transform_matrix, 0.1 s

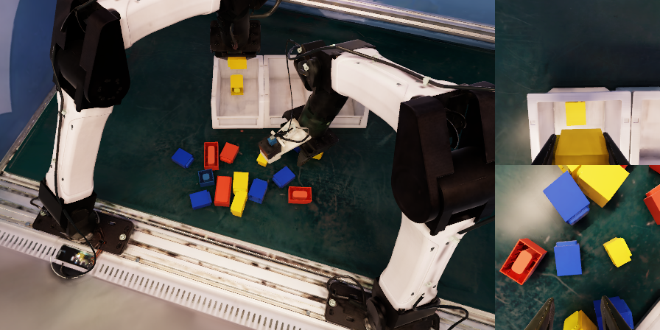R 263 -78 70, -22 18 -96, 65 76 0, 41. L 447 108 121, 31 9 -95, 28 -96 0, 42. Camera -87 -78 699, 42 13 -90, 28 -96 -1
right matrix: -0.730 0.647 -0.221 0.263 0.620 0.763 0.182 -0.078 0.287 -0.004 -0.958 0.070; gripper: 0.041
left matrix: 0.907 0.282 0.312 0.447 0.268 -0.959 0.088 0.108 0.324 0.004 -0.946 0.121; gripper: 0.042

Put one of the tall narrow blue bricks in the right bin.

right matrix: -0.757 0.597 -0.264 0.244 0.564 0.802 0.198 -0.077 0.330 0.000 -0.944 0.070; gripper: 0.040
left gripper: 0.000
